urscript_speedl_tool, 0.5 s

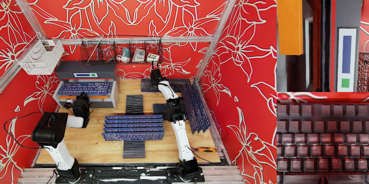R 135 829 761, 3 80 59, 100 -2 -3, 0. L -396 718 595, -33 7 94, 0 -100 7, 2. Camera 873, -1 76 64, 100 2 0

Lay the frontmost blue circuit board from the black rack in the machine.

speedl(in_tool([-0.001, 0.000, -0.001, 0.00, 0.00, 0.00]), a=5) # right
rq_move(255) # right
speedl(in_tool([-0.001, -0.015, 0.002, -0.09, 0.00, -0.03]), a=5) # left
rq_move(255) # left
